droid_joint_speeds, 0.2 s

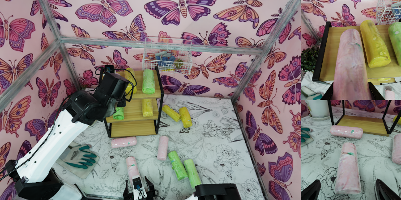R joints 99 104 47 -1 66 54, 102 57 84, 87 34 -36, 37 -93 2, 84. L joints -39 87 114 -69 -39 -28, 341 167 413, 84 12 -53, 13 -99 -2, 41. Camera -102 2 882, 67 3 -75, 7 -100 3

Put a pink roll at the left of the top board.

[0.00, 0.00, 0.00, 0.00, 0.00, 0.00, 0.05, 0.00, -0.01, -0.02, 0.01, 0.00, 0.02, 0.73]
